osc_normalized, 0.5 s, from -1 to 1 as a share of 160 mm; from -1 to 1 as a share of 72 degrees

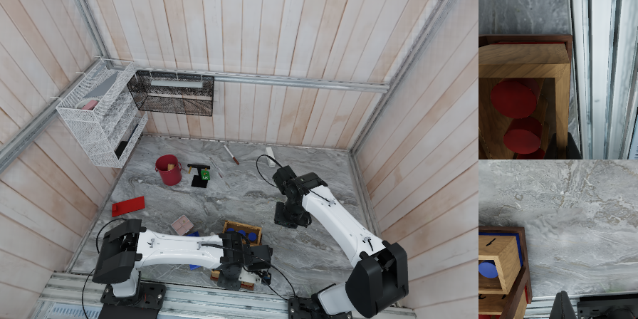R 225 -185 156, 1 1 -100, -13 -99 -1, 0. L 68 -16 86, 0 1 -100, -99 12 0, 7. Camera -106 -41 880, 64 4 -77, 9 -100 2

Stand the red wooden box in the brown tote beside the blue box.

[0.000, 0.000, 0.000, 0.000, 0.000, 0.000, 1.00, 0.010, -0.008, 0.023, 0.001, -0.007, 0.005, 0.59]
